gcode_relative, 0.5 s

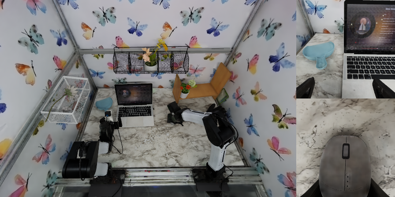R 383 -139 19, 41 -3 -91, -9 -100 -1, 61. L 354 312 120, 97 4 -25, 4 -100 0, 93. Camera -119 65 884, 64 -1 -77, -1 -100 0

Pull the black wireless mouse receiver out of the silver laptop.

T1 G91 G1 X-0.1 Y0.2 Z-0.4 A0.3 B0.2 C0.1 S83.9
